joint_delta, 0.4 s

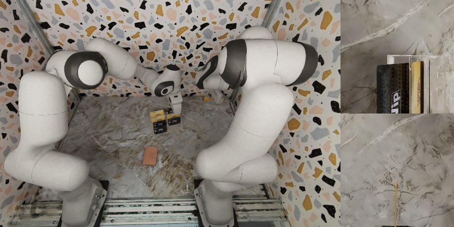R joints -4 11 -2 -135 2 151 -67, 523 -360 174, 7 0 -100, 96 25 7, 1. L joints -14 35 -29 -109 20 137 65, 462 -115 131, -5 -2 -100, -96 -27 5, 54. Camera -208 -72 868, 65 -3 -76, -2 -100 2

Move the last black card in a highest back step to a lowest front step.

R500500500500500500500499 L491511511499504513497502
